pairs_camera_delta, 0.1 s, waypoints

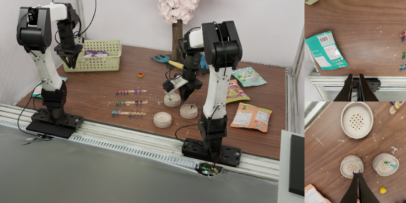R 127 -14 1361, -14 83 53, -57 -51 65, 5. L -345 -154 1463, 2 81 59, 95 17 -26, 15. Camera 828, 0 -83 -56

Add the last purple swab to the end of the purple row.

R: position x=-20 y=-22 z=-3 rotation rx=-1.2 ry=+10.4 rz=+5.3 grip=-2 | L: position x=+0 y=+0 z=+0 rotation rx=+0.2 ry=-0.1 rz=+0.0 grip=+1
